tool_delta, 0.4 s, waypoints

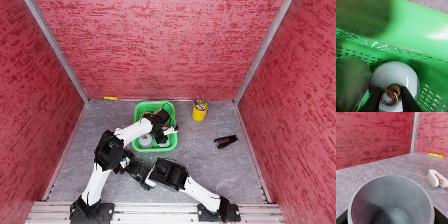R -287 869 361, -81 1 58, 58 0 81, 81. L -20 869 474, 25 96 8, 34 -1 -94, 28. Camera 923, 1 78 62, 100 -1 0

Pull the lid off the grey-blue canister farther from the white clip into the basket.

R500501501500500500459 L495505504500497499489
